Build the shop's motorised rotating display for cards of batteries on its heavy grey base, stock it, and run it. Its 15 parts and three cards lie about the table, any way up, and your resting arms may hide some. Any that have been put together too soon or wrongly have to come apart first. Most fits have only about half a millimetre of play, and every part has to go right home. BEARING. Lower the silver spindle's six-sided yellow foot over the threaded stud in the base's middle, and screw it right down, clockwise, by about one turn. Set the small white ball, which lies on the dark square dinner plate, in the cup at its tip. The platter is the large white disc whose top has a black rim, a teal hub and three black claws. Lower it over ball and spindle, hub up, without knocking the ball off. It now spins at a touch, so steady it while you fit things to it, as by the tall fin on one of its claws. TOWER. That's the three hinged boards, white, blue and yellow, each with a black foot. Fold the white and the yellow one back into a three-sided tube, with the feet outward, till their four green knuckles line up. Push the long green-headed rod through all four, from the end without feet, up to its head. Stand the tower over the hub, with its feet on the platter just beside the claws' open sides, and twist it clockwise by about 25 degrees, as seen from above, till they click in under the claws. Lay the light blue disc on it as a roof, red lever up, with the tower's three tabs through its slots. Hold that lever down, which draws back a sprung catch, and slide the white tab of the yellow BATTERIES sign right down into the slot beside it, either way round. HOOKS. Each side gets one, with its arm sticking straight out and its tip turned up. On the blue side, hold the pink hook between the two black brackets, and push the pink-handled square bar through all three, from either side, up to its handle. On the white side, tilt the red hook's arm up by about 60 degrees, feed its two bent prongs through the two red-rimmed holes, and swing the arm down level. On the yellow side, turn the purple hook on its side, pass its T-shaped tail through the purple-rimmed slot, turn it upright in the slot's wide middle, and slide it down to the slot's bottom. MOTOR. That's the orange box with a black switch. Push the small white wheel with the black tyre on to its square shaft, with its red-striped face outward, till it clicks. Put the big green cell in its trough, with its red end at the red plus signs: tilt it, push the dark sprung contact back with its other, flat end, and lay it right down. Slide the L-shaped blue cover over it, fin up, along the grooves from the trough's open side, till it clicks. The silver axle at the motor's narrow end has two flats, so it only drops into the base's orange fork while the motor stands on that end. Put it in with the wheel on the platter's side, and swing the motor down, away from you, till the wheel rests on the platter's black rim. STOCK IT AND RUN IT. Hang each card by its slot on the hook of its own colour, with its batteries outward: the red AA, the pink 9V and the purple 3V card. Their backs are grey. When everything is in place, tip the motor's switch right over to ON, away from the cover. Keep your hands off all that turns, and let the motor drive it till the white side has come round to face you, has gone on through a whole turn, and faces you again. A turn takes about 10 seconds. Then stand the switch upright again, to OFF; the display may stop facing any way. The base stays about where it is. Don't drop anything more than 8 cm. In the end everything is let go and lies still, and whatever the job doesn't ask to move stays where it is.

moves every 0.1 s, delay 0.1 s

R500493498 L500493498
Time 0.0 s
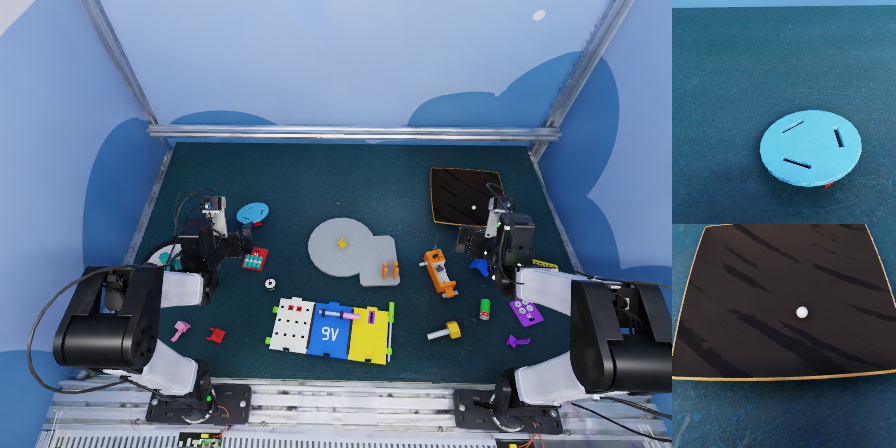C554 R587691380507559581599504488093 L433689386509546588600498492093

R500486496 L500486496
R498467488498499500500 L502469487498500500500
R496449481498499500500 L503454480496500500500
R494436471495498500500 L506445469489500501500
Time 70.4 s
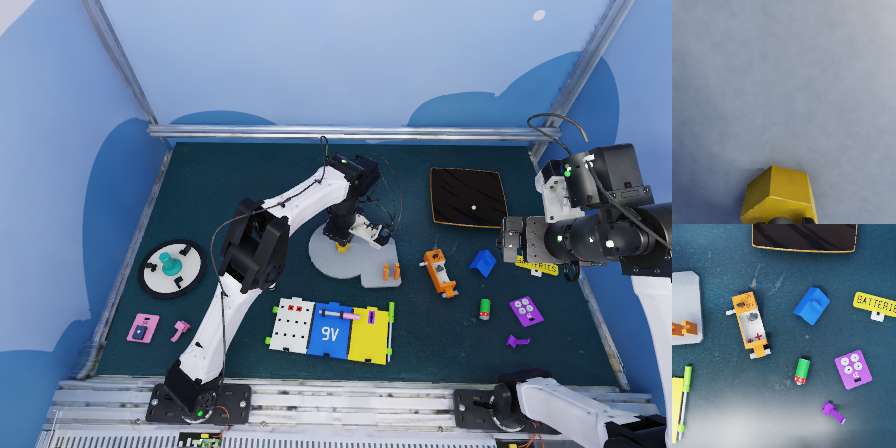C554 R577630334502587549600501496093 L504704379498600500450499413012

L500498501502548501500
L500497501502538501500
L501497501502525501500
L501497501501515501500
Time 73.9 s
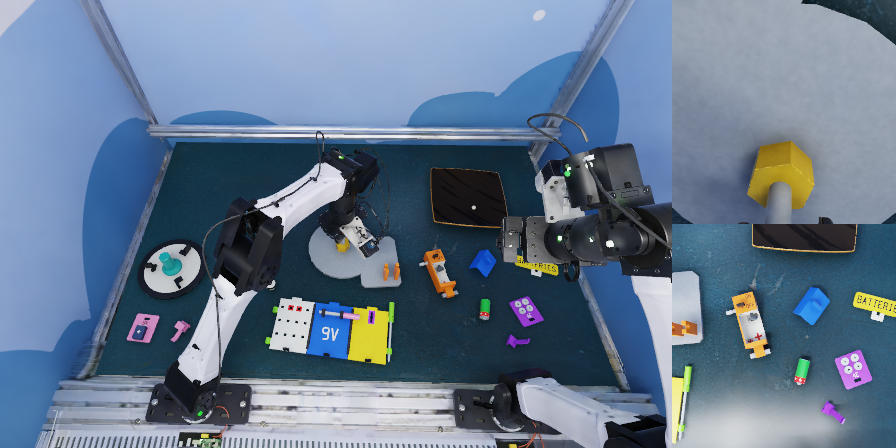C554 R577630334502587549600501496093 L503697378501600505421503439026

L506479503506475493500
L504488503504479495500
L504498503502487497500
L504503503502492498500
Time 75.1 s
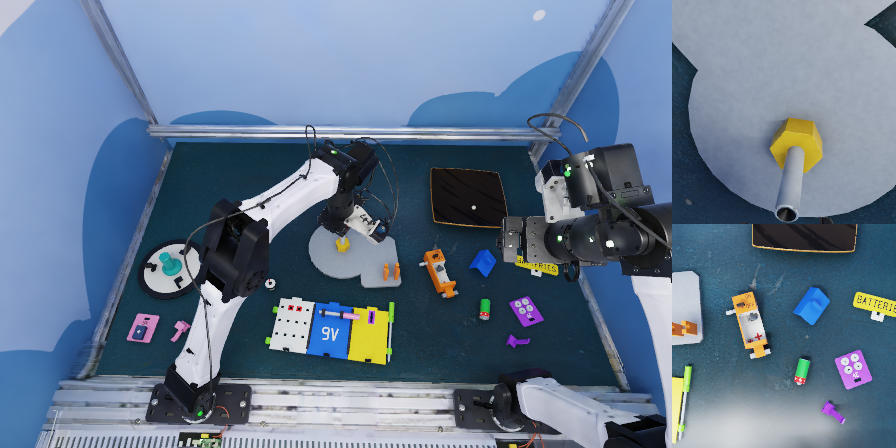C554 R577630334502587549600501496093 L504689379506599511442513420026

hold
hold
L498499499500499501500
R500500500500499499500 L498499497500497500500
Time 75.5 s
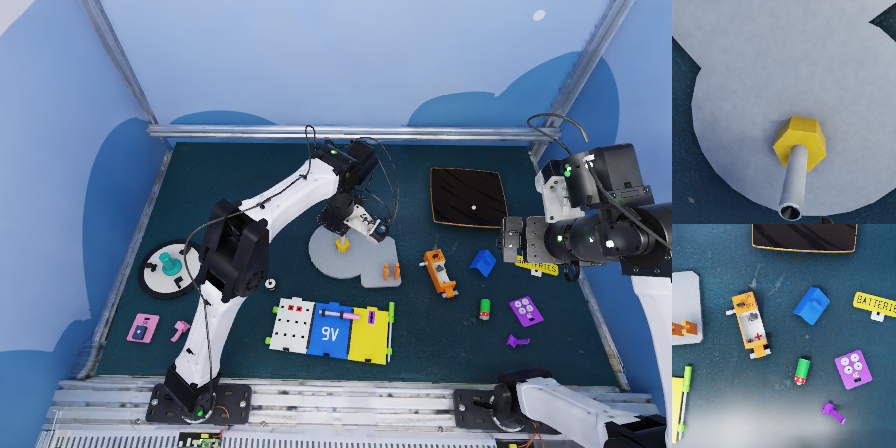C554 R577630334502587549600501496093 L504689380506599512442513420026

L496497493500493499500
L494496490500489498500
L492494487500483497494
L491493486501478495494
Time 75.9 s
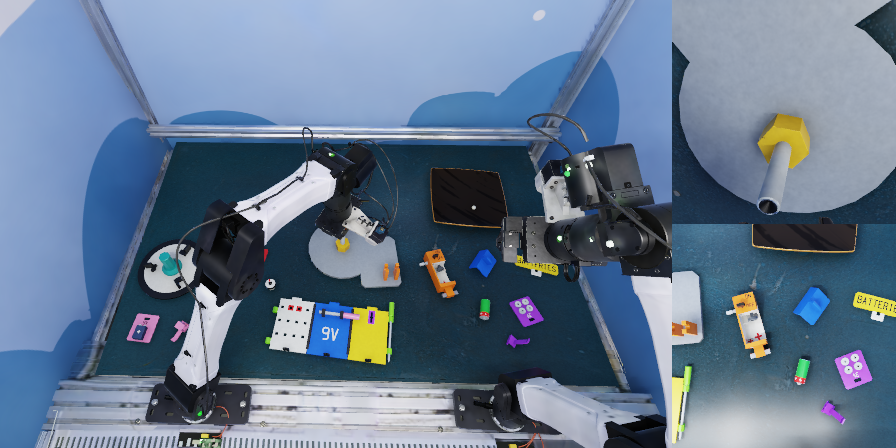C554 R577630334502587549600501496093 L502689377506599512448513416025

R495505499500497499500 L487494481501472494492
R490511499500493499500 L485495477502468492495
R477526498500485500486 L481497472502462491491
R467537499501478500486 L480498470502458489494
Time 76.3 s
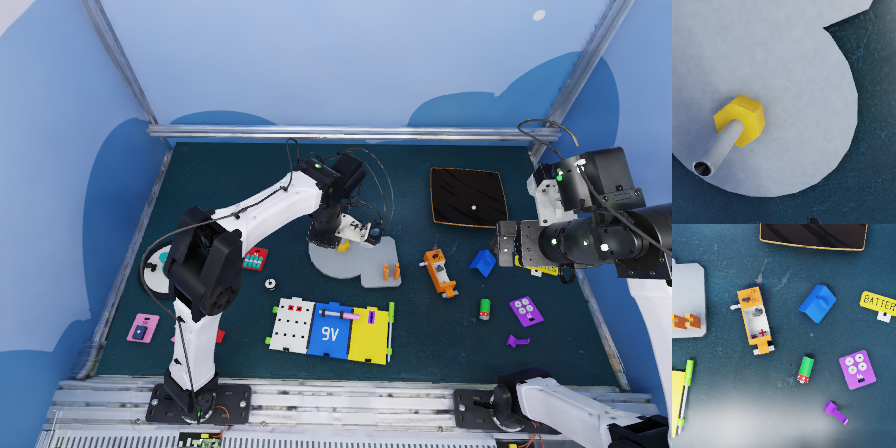C554 R574633333500588547600500501090 L496687369506599513472515405015

R455545500502471501479 L477503468502454487494
R447547503503467503486 L476507467502452486500
R443548505504465504480 L475513467502451486500
R440548506505463505486 L475516467502451485500
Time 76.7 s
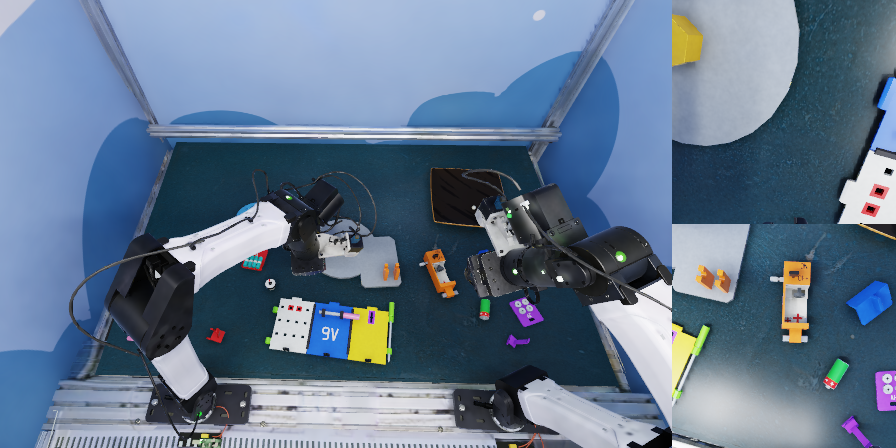C554 R562650331488590542595498531063 L485688354509598516515515402006

R439546506506463506480 L474521467501451484494
R437545505506462507486 L473525467501451483494
R436545505505462507485 L476526472501454484500
R435547505504461507491 L478526476501457485500
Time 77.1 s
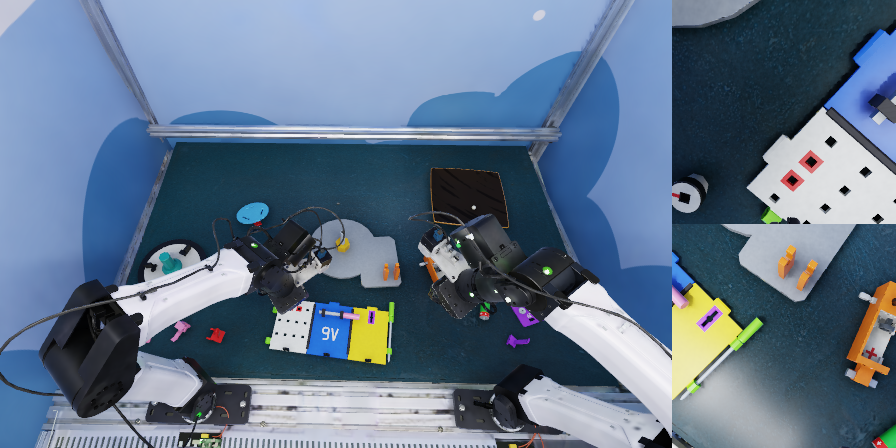C554 R545669331473590534577499564038 L472695339513597520559509419000

R434547504504461508494 L486519487502467488500
R434547503504460509500 L492513494502475490500
R436544501504461509500 L499505503502485494500
R438540501504463510500 L502502506502491497500
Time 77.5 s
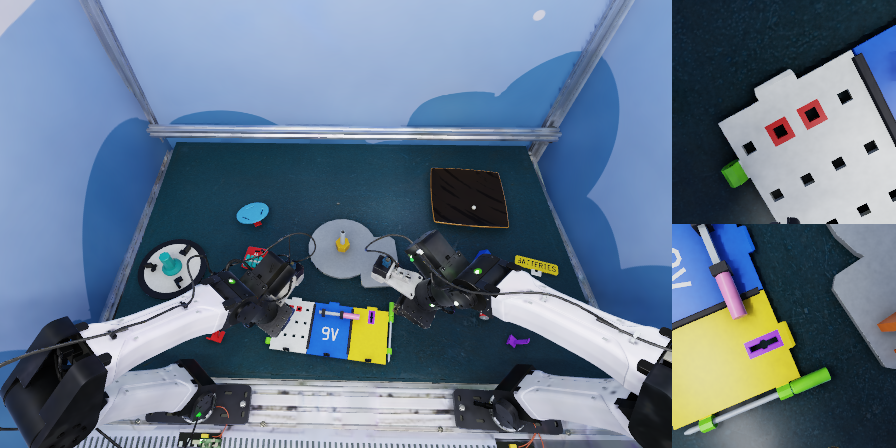C554 R528688331463591519547501588031 L466701332516596524581501442000

R450528500504470510500 L502501506502495499500
R462518500504477509500 L501502505501497500500
R475504500503486508500 L500502504
R484499499502492506500 L499502504
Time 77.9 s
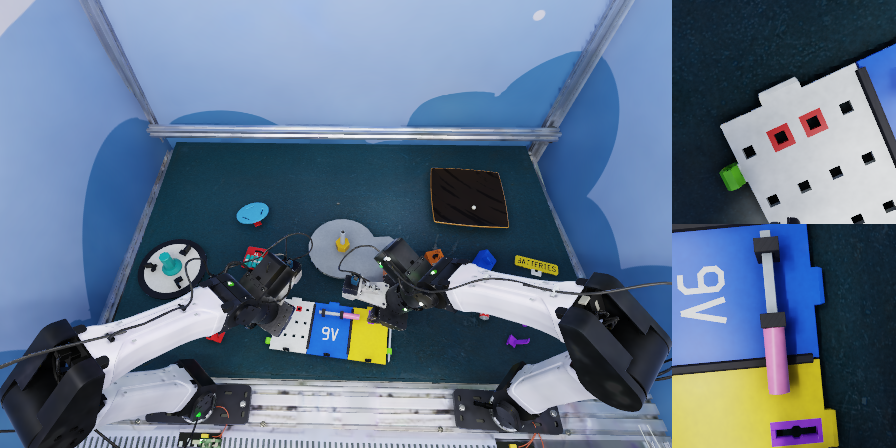C554 R515699331456589509521500598031 L466701333518595526584499446000

R490497499500495505500 L499503503
R493497498499497504500 L499503502
R494498497498497503500 L499502501
R495499497498498503500
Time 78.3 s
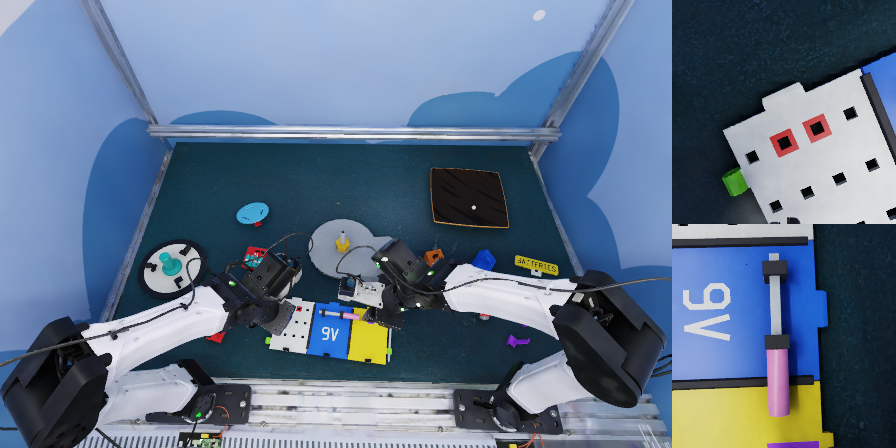C554 R513699332453588510517498599031 L466702333517595526585500447000

R496499498498498502500
R497499499
hold
hold
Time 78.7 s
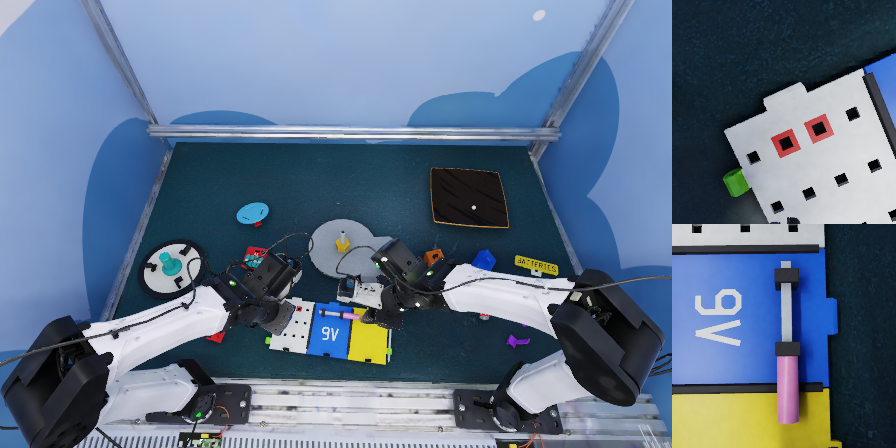C554 R512699331452587507515500599031 L466702333517595526585500447000

R500498501
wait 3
R500503501 L500502501
R499505501 L500503502
R496511502 L501507504
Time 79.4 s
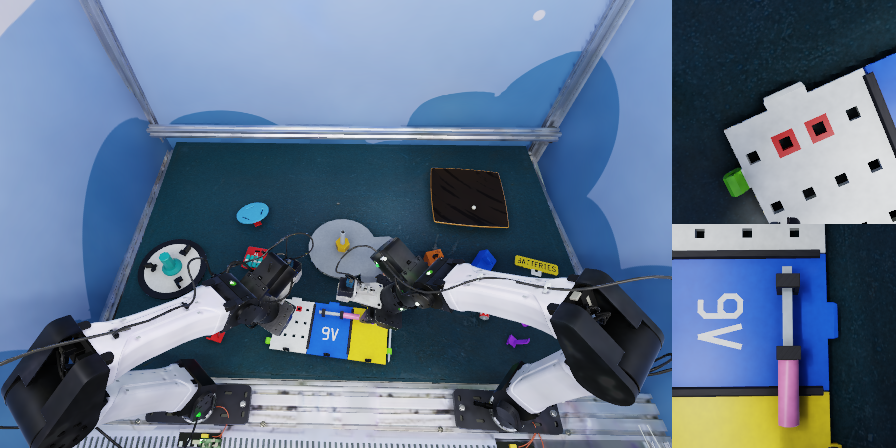C554 R512699331451587507515500599031 L466702333516595526585500447000

R494514502 L502510505
R494512502 L501509504
R494511501 L501509503
R494510501 L501507504
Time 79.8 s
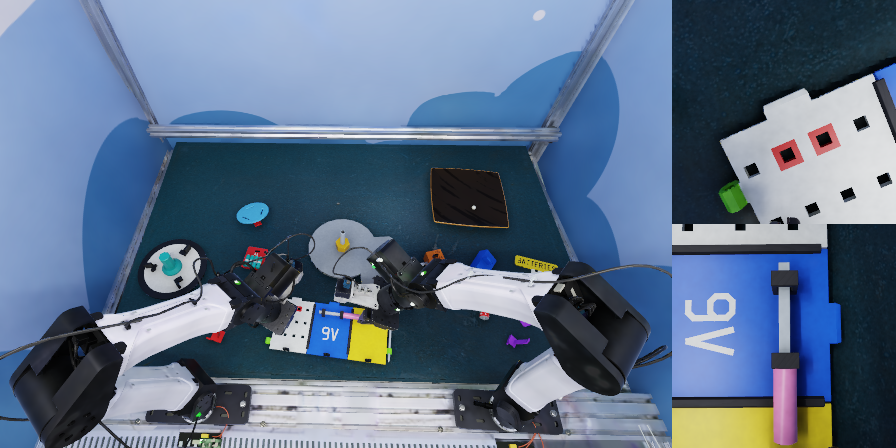C554 R511702332452587506514501599031 L466705334516595526585500447000

R496512500 L502508504
R497512499 L501507503
R497511499 L501506502
R498512499 L501506502
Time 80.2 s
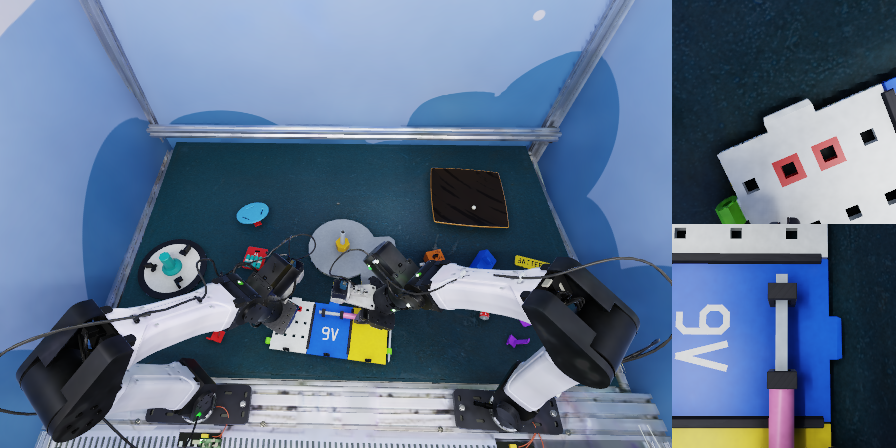C554 R509704332451587507513500599031 L467706335516595526585500448000

R499511498 L500505501
R500510498 L500504500
R501508498 L500502499
R502508498
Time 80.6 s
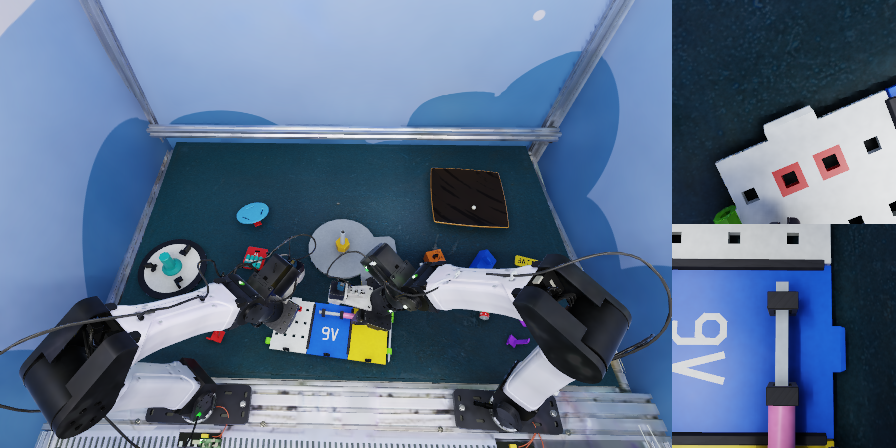C554 R507705333450586507513500599031 L467707336516595526585500448000

R503507498 L499502499
R504507497 L499502499
R504507497 L499502499
R504507497
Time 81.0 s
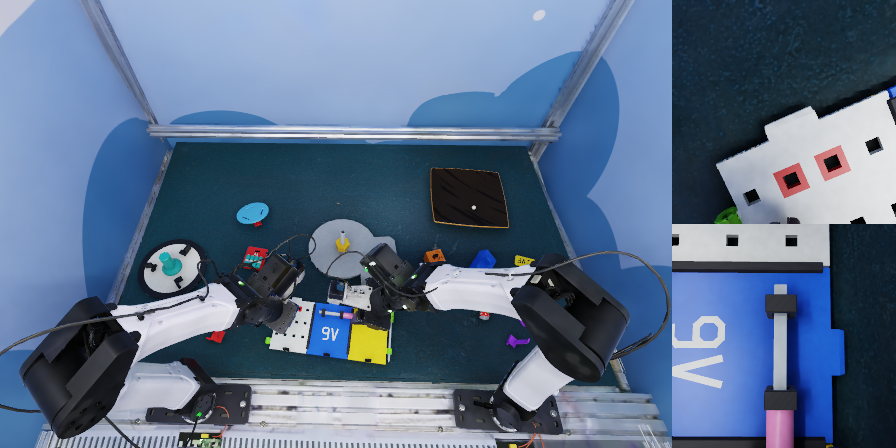C554 R507706333450586507513500599031 L467708336516595527585500447000

R504507497
R504505499
R503503500
hold
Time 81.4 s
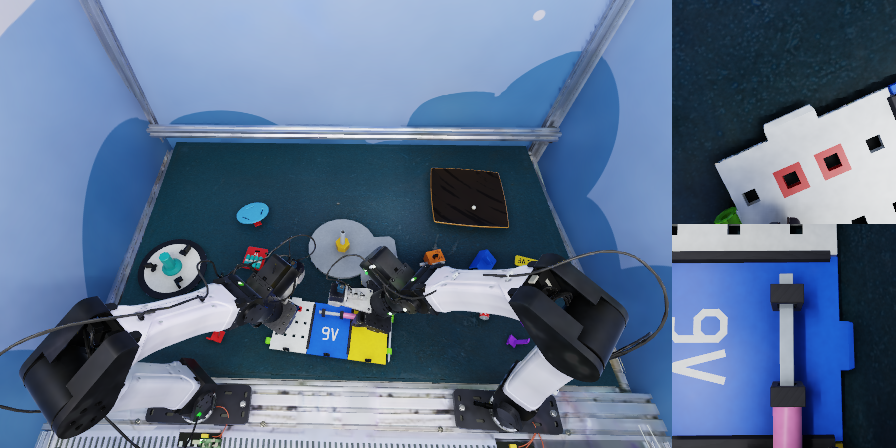C554 R508707332451587507514500599031 L467708336517595526584500446000

R501501500500501500495 L501500499500499500505
R501500500500501500495
R500500500500501500490
R500499500500500500490
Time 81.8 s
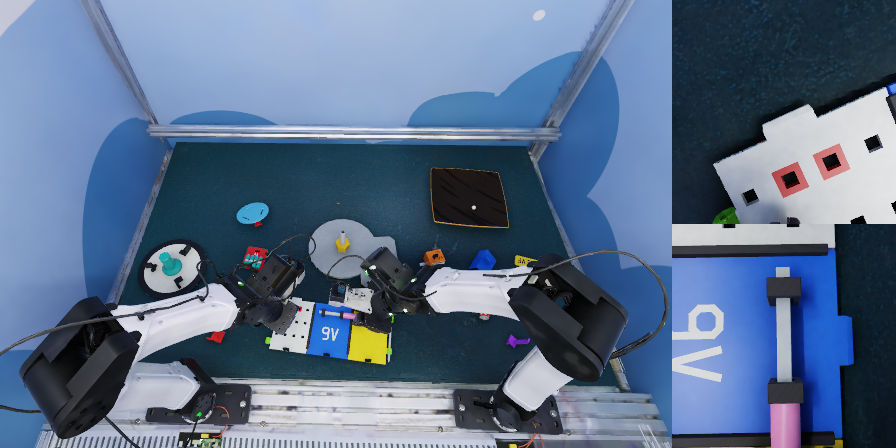C554 R508708332451587508515500599024 L467708336517595526584500446000

R499499500500500500490
R499499500500500501491
R499499500500500501493
hold
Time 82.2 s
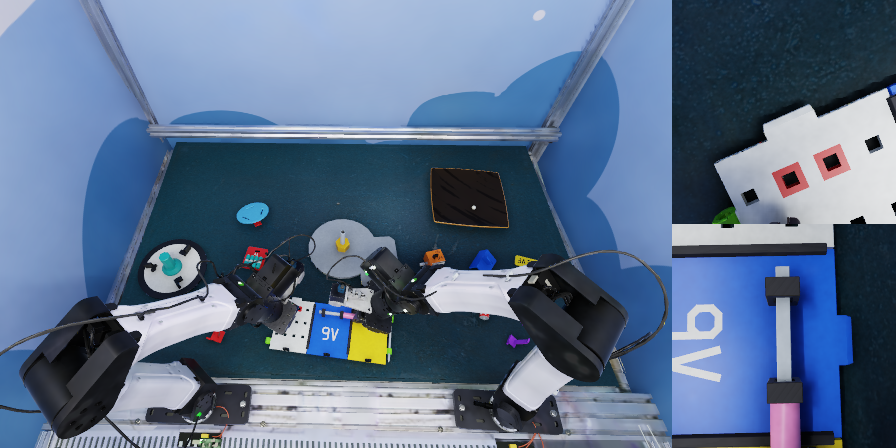C554 R508708332452587508516500599012 L467708336517595526585500447000

hold
hold
R500499500500500500505
L499501500
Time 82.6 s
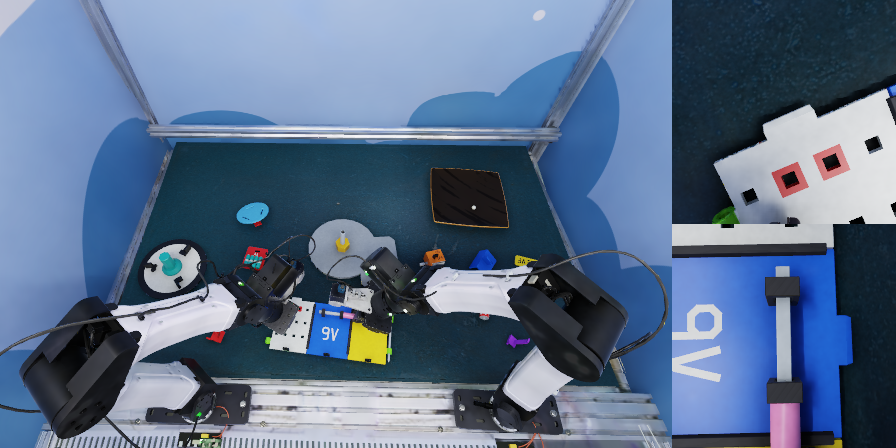C554 R508708332451587508516500599012 L467708336517595526585500448000

L499503500
L499504500
L500505500
L501505501
